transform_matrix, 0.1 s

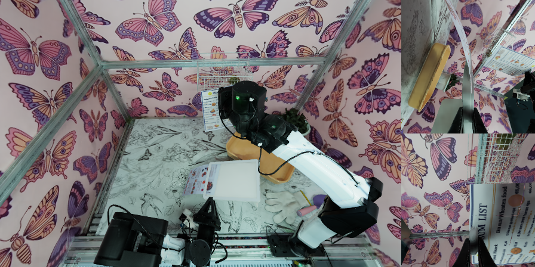R 409 -6 471, 97 22 -13, -11 -10 -99, 8. L 135 34 167, 97 -22 -1, 10 42 90, 13. Camera -49 69 799, 63 0 -77, -1 -100 -1
right matrix: 0.231 -0.112 0.967 0.409 -0.970 -0.097 0.221 -0.006 0.069 -0.989 -0.131 0.471; gripper: 0.008
left matrix: 0.199 0.103 0.974 0.135 0.878 0.423 -0.225 0.034 -0.435 0.900 -0.006 0.167; gripper: 0.013

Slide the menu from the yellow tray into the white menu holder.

right matrix: 0.180 -0.084 0.980 0.409 -0.982 -0.075 0.173 -0.007 0.059 -0.994 -0.096 0.489; gripper: 0.000
left matrix: 0.192 0.130 0.973 0.136 0.758 0.609 -0.231 0.035 -0.623 0.782 0.019 0.191; gripper: 0.000
